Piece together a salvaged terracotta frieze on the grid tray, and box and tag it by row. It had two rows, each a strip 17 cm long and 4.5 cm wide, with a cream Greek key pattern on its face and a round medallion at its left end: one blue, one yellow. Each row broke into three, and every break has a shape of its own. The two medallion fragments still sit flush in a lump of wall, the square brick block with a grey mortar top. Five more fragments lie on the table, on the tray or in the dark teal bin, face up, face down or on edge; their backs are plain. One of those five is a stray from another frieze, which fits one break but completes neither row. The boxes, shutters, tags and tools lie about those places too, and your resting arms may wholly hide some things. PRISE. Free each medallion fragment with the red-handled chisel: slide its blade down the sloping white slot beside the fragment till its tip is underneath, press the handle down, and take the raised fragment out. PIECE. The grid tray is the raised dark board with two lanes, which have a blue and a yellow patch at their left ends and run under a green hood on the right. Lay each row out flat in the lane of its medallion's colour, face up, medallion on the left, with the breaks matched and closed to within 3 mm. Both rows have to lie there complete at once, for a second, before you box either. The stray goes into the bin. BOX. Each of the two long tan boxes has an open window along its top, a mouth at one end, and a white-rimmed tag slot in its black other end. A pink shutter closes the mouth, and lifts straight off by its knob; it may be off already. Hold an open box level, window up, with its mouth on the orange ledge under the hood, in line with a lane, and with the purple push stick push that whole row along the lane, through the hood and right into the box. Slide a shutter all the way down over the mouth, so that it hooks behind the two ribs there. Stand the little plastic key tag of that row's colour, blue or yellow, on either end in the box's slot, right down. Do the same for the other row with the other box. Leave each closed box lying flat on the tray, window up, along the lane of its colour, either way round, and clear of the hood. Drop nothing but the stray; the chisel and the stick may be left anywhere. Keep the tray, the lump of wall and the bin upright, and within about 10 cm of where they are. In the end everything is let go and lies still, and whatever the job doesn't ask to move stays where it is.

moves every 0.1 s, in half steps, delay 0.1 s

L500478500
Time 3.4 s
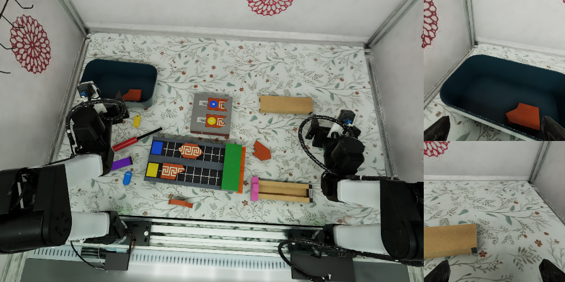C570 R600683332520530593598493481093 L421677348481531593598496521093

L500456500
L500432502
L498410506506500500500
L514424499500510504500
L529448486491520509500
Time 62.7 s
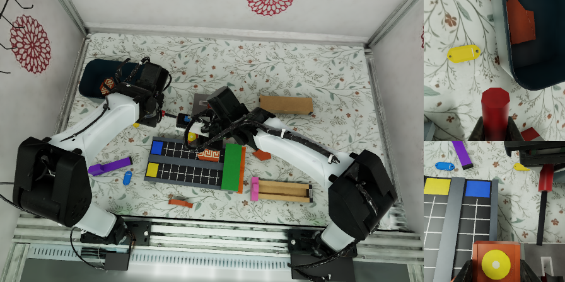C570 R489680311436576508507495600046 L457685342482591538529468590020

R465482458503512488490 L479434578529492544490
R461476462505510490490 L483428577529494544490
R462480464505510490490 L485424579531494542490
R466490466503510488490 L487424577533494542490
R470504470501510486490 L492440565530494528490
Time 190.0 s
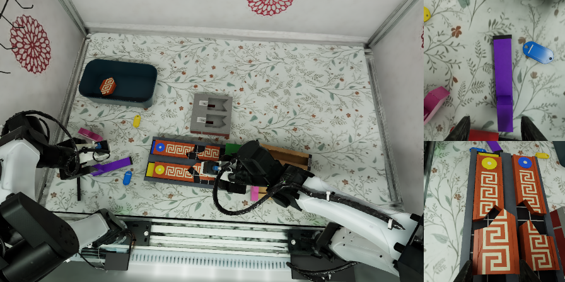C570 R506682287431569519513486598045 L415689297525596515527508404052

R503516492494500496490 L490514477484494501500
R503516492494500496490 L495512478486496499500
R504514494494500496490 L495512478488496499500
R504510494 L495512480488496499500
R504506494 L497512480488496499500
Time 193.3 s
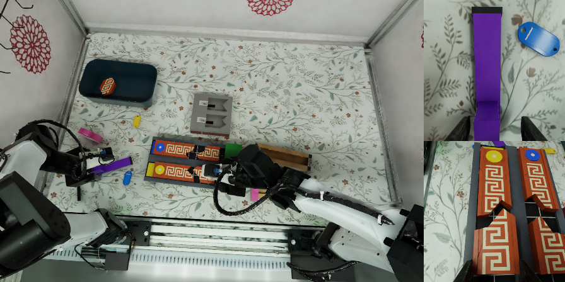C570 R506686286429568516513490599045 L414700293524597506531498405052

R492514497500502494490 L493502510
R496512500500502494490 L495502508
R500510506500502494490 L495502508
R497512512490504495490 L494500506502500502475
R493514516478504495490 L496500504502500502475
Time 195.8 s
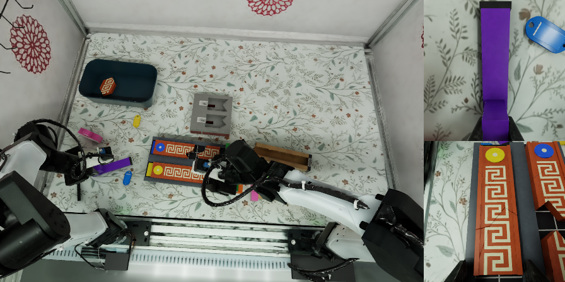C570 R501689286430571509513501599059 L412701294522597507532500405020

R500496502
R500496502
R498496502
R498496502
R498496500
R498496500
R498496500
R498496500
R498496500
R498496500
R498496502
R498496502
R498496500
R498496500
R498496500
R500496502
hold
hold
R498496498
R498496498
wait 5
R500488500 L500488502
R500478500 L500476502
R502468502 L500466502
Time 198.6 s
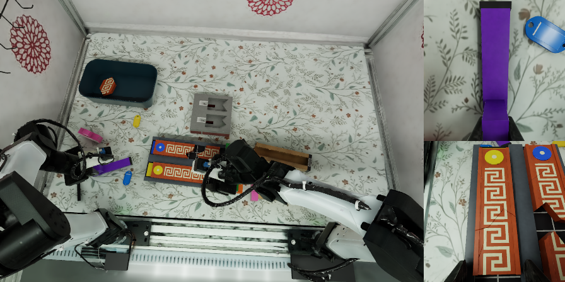C570 R500688286430571509513500599059 L412700294522597507532500405020

R504468500 L500458502
R522468501496500494500 L511452509498508498490
R540468503493502488500 L523448517498514498490
R567474510491502485505 L532454526496520498490
R583482511491502481505 L540462529496524500490
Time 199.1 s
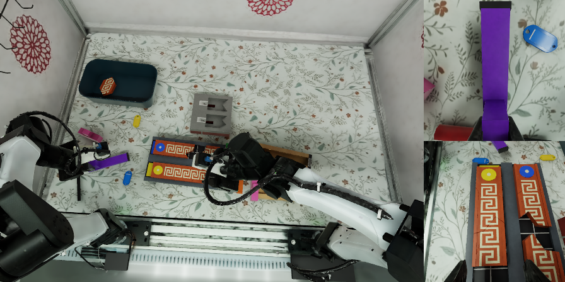C570 R502678289430570512515498599060 L413692296521597508528502404020

R574500501489500481500 L533474522496518498490
R578518495486498477500 L531480522494516498490
R582526495486496477500 L530482524494516498490
R570524493487496483500 L526488522494514500490
R572524497489496483506 L526488524494514500490
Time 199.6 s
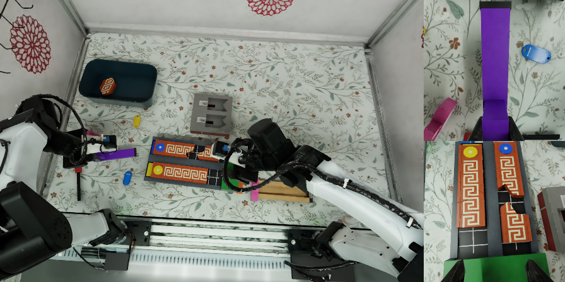C570 R518676295439578514519497598063 L420686303521598505511503401020

R574524497489496483506 L526488524492516501490
R556520492489496487500 L519490519494512500490
R562522494489496487500 L517490521494512502490
R564522494489496487500 L519490519494512502490
R576524499489496485506 L524488525494516502490
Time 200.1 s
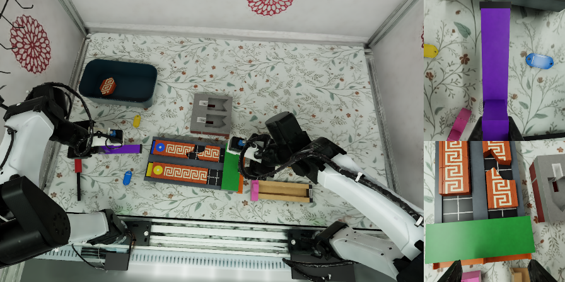C570 R529678297445583514520497598068 L424683307522598503502503400020

R580524503489498483506 L522490527494516502490
R574524499489496483505 L520494523494514504490
R572528495487496483500 L517498521494514504490
R572532493485496483500 L515504517494514504490
R570538493485498481500 L511508515494512504490
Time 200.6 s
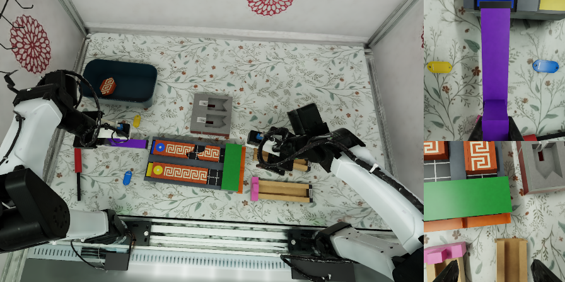C570 R544679302453587515522495597075 L429680313521598501491503400020

R566542492485498481500 L505510510494510504490
R562544492485498483500 L500508506494506504490
R558546492485498483500 L498506504496504504490
R555548490485498485500 L496504504496502504490
R549548489485498485500 L496504502496502504490
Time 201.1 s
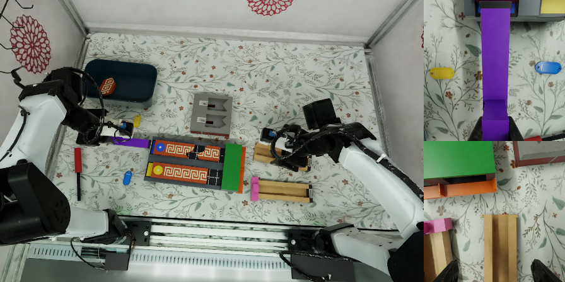C570 R555683305460590514523495597075 L430681314521598500488502401020

R547548487485498487500 L496504502496502504490
R541550485483498489500 L498504502
R537550484483500489500 L498504502
R527546480483500491500
R523542478486500493500
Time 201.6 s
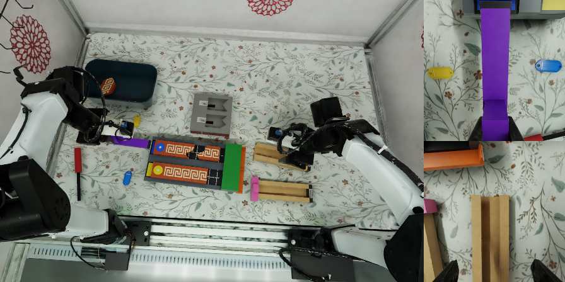C570 R562687307464592514523494597075 L430682314520598498487500401020

R521544477484500493500
R523546476484500493500
R518546473482500493500
R516546471482500495500
R516548469482500495500
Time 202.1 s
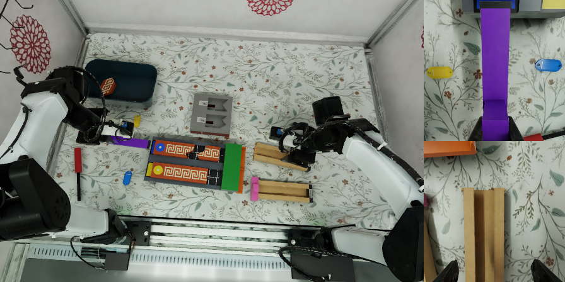C570 R563688308466593515523493597075 L430682314519598498487500401020

R516548469482502495500
R514544467482502495500
R512538469484500497500
R510536467482500497500
R510536467482500497500
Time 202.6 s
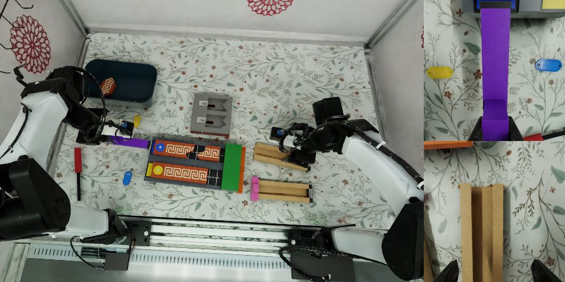C570 R565690309466593515523492597075 L430682314519598498487500401020

R508536465482500497500
R508536465482502497500
R508530469484502497500
R505518480488502499500
R503508488494500498500
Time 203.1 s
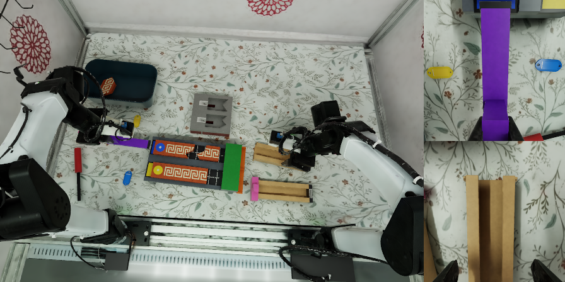C570 R565694306467594510523498597075 L430682314519598498487500401020

R501504492
R502502494
R500500496
hold
hold
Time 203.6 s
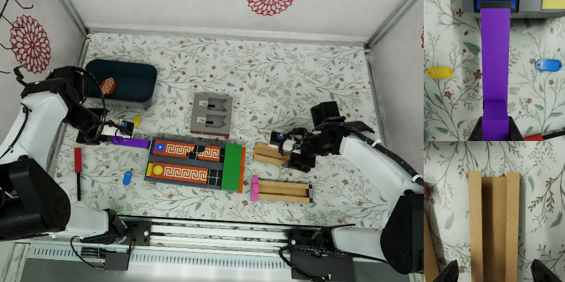C570 R566694305468594508523499597075 L430682314519598498487500401020

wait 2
R500508500 L502508500
R500516500 L504516500
R500524502 L504524500
R500528506 L506532498
R499526510 L506528496
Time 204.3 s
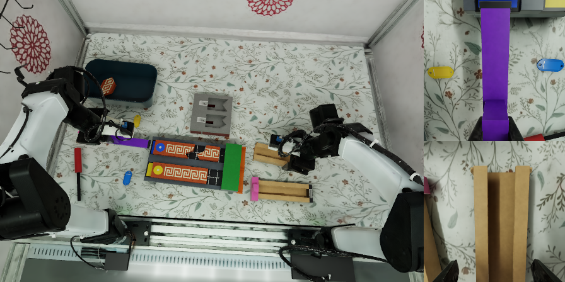C570 R566698303468595505523502597075 L430683314519598498487501401020

R499526512 L506522496
R499524514506502502500 L512514497
R499526514506502502500 L520512495
R499516514506502502500 L528510492
R499508514506502502500 L530508492
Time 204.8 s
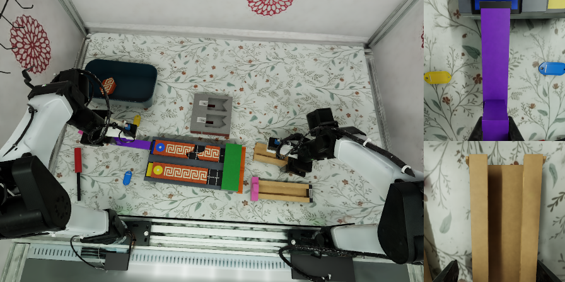C570 R566703303468595505523502597075 L432685314519598497485500401020

R499500514506502502500 L528506492
R499500512 L528504492
R501500510 L528502492
R501500508 L530502492
R500500506502500500484 L528500492
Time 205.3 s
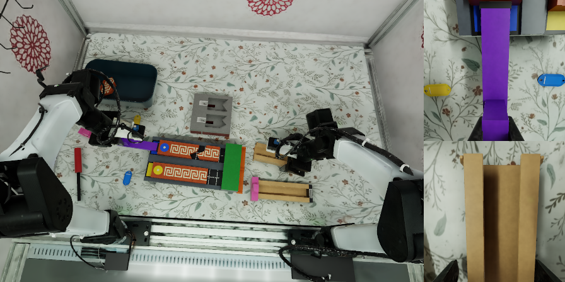C570 R566703304468594507523500597075 L437686314519598496485499401020

R500502504502500500484 L526500492
R500502502500500500471 L520502493
R502500500500500500480 L518502493
R502500500500500500485 L516500493
R502500500500500500485 L518500493
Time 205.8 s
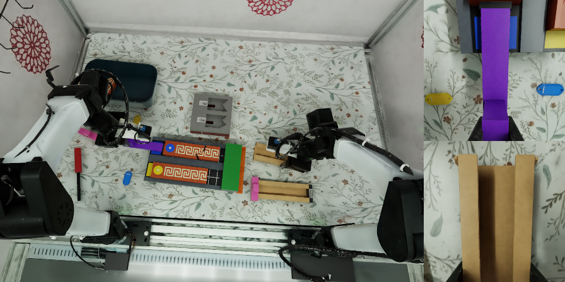C570 R566703304468594508523499597056 L441686313519598496486499401020

R502500500500500500485 L512500493
L508500493
R500490500 L498500496
R500478498 L492500497
R500466498 L492500497
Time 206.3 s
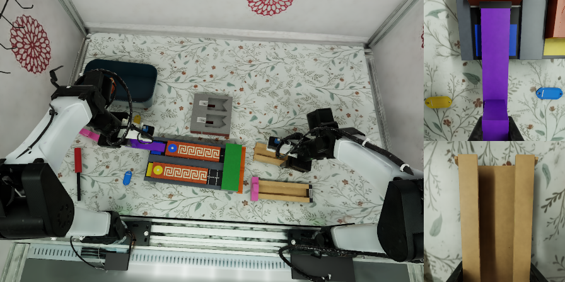C570 R566703304468594508523499597056 L442686313519598496486499401020

R500456500 L496500496
R492438497502496500490 L496500496
R482424497504492500490 L496500496
R482436499506494502490 L496500496
R479446491504492502490 L496500496
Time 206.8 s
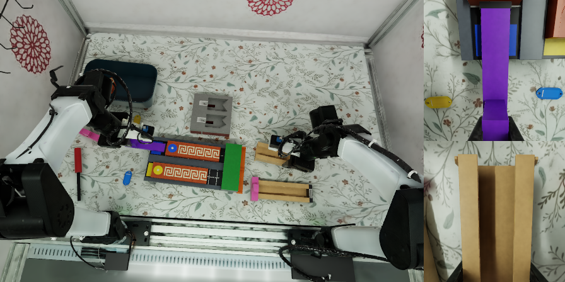C570 R566696304468594507523500597056 L442686313519598496486499401020

R475456482502490502490 L496500496
R471456480502488502490
R471454486504488502490
R476458494506492502490
R478462495506494502490
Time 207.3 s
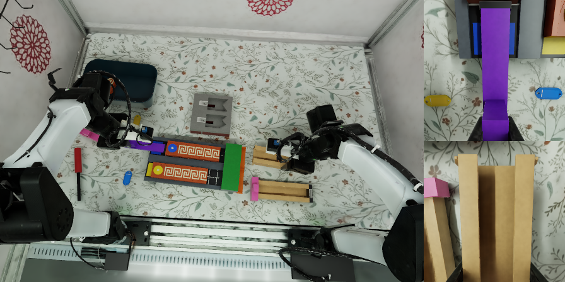C570 R563692299468595504517502598056 L442686312520598497487500401020

R480464495506494502490
R480462497506494502490
R482462497506496502490
R480462499506496502490
R482464499506496502490
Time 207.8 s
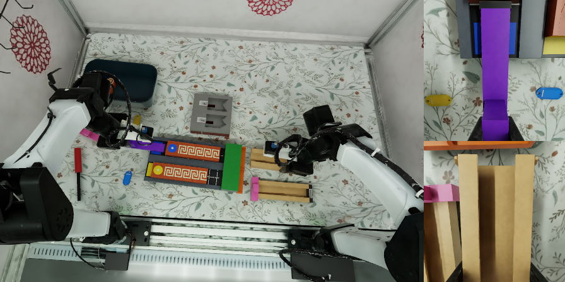C570 R560690297468595502514502599056 L442686312520598498487500401020

R486468503506498502490
R490470505506498504490
R490472507508500503490
R490472507508500503490
R491472509508500503490
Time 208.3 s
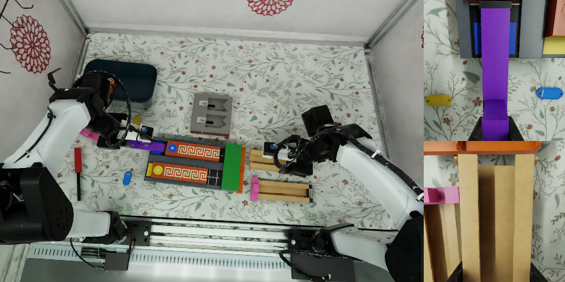C570 R560690297468595502513502599056 L442686312520598498487500401020

R490474507506500502490
R490478507
R492484505
R498494500
hold
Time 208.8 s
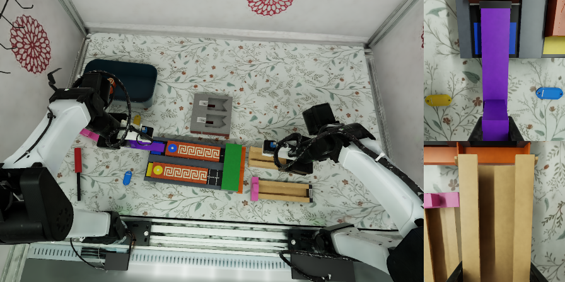C570 R559686298467594505513499599056 L442686312519598498487500401020

hold
hold
hold
R490500503
R480498503
R470498506
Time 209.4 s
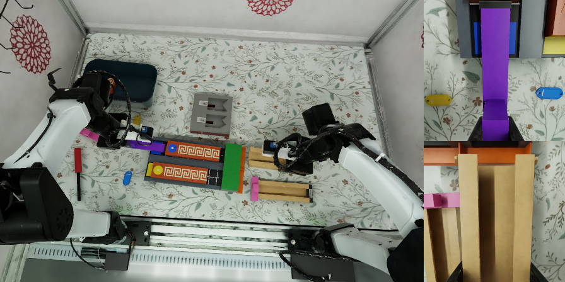C570 R558686297467594504512500599056 L442686312519598498487500401020

R470498508
R481502509
R493506509
R499508510
R501514510
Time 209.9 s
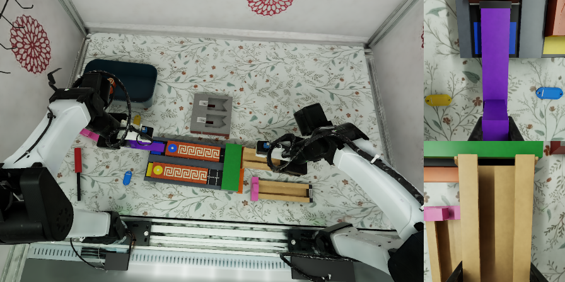C570 R554685297467594504512500599056 L442686312519598498487500401020

R499518510
R499524510
R499528508
R496530504
R492528503
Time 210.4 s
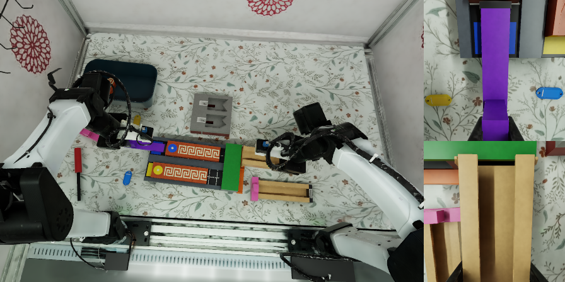C570 R553686298466594506513498599056 L442686312519598498487500401020

R496532498
R500534498
R500530498
R500526498
R500522498
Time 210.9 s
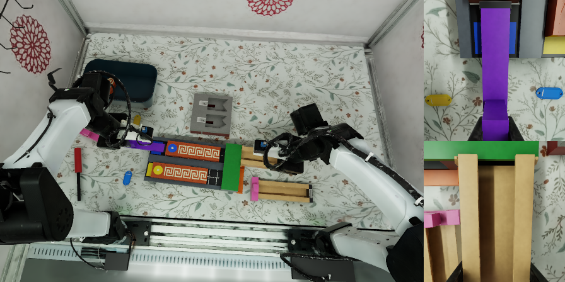C570 R553687298467594506513499599056 L442686312519598498487500401020

R500522498
R500522498
R500520498
R500512498
R500504500
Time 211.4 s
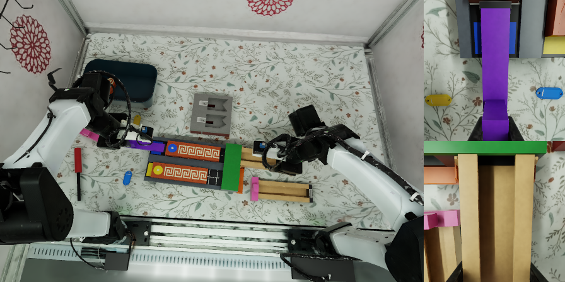C570 R553690298468594505513500599056 L442686312519598498487500401020

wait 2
L508500499
L516500499
L522500497
L526502496
L526502498
L526502500
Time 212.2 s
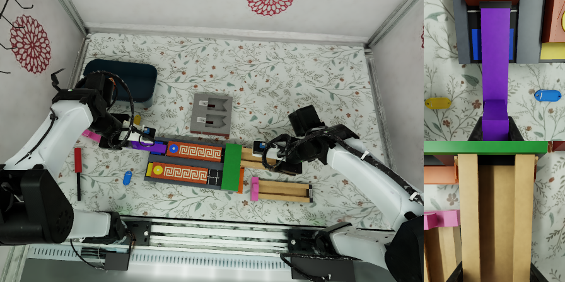C570 R553690298468594505513500599056 L444686312519598497486500401020

L538502500500498498490
L550502497
L560502496
L562502496
L562502498500494496490
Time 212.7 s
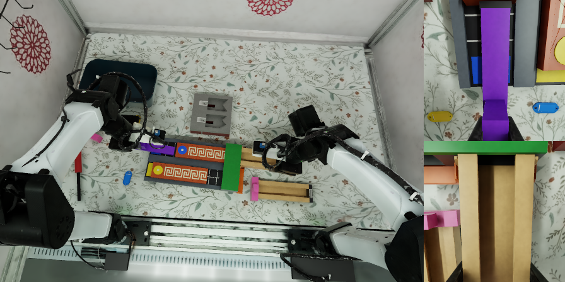C570 R553690298468594505513500599056 L452686310519598497484500401020

L560502498500494496490
L562500498502492496490
L562500498502494496490
L564500500502494496490
L564500500502494496490
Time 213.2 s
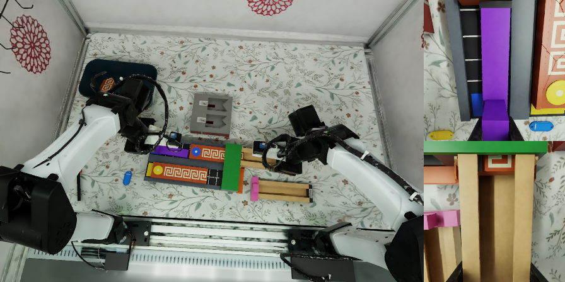C570 R553690298468594505513500599056 L463686308519598496484499401020

L564500502500494496490
L564500502500494498490
L562500504500494498490
L563500506500494496490
L557500506500494496490
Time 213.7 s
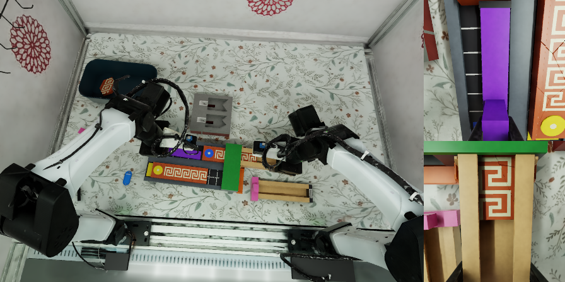C570 R553690298468594505513500599056 L472686306518598497485500401020

L553500507500496496490
L551500507
L551502509
L551500509
L551500509
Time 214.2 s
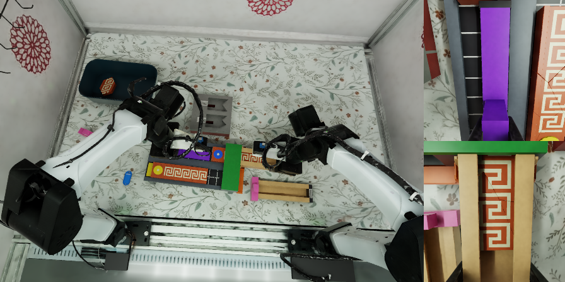C570 R553690298468594505513500599056 L479686305518598497486499401020

L541500509
L531500512
L523500513
L521500513
L521500513
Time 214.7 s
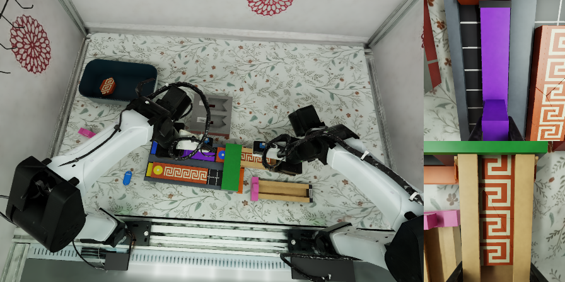C570 R553690298468594505513500599056 L481686305518598497486499401020

L521500513
L525500510
L524500506
L524500502
L524500502
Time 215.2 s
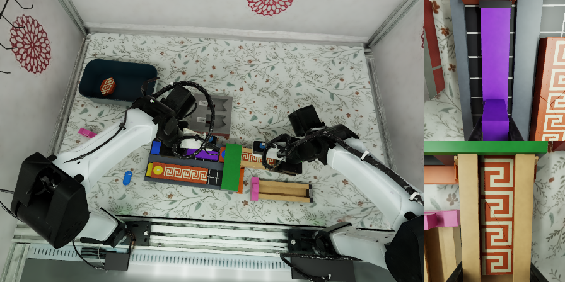C570 R553690298468594505513500599056 L484686306519598497486499401020

L524498502
L524498502
L526498502
L528498502
L532498502
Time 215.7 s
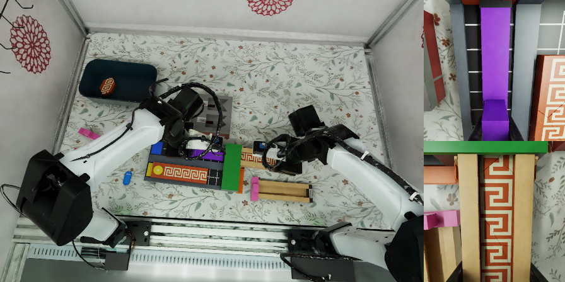C570 R553690298468594505513500599056 L489686305519598496486499401020

L534498502
L536498502
L536498504
L526498506
L522498507
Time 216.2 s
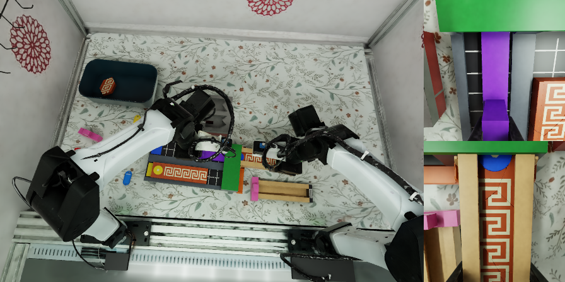C570 R553690298468594505513500599056 L495686304519598496486498401020

L520498507
L522498507
L518498507
L516498507
L516498507
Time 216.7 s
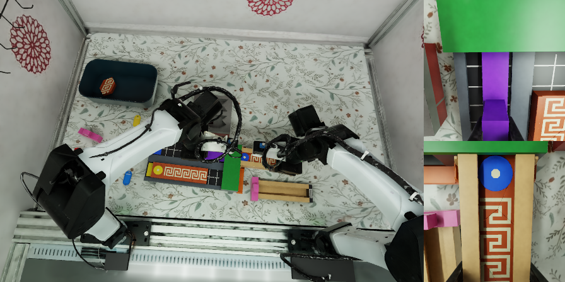C570 R553690298468594505513500599056 L498686304519598496486498401020

L520498507
L520498507
L514498507
L509498507
L503498508
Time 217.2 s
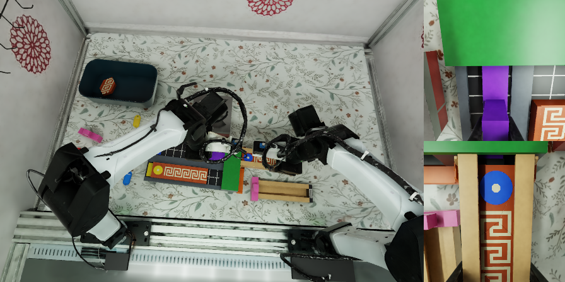C570 R553690298468594505513500599056 L501686303519598496487498401020

L503498510
L503498508
L502498506
L502500504
hold
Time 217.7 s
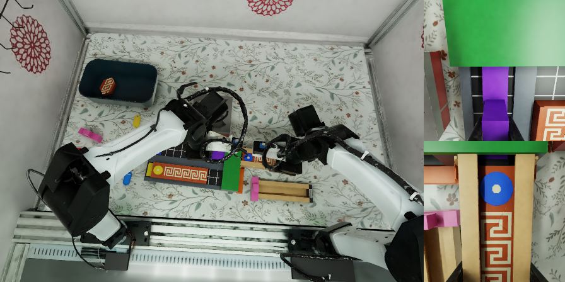C570 R553690298468594505513500599056 L501686304519598497487500401020

hold
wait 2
L478500503
L456500509500498500490
R506500500 L429500511
R512500501 L404500508
